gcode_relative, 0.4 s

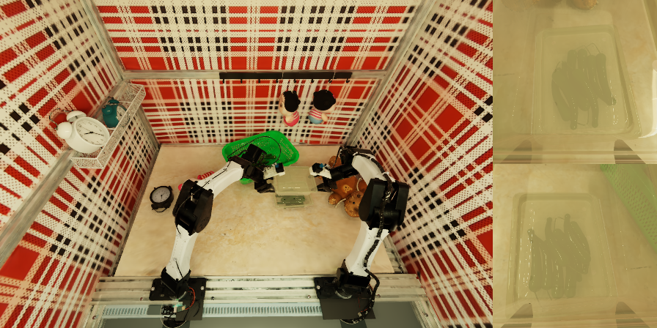R 390 -251 130, 7 71 -70, 100 -1 9, 66. L 387 -69 128, 2 -72 -69, -100 -1 -2, 66. Camera -118 59 880, 64 -1 -77, -1 -100 1

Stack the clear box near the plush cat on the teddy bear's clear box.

T1 G91 G1 X-1.4 Y0.1 Z-16.4 A-0.4 B0.3 C0.1 S65.4
T2 G91 G1 X-0.7 Y1.3 Z-17.2 A0.4 B0.1 C0.1 S65.6
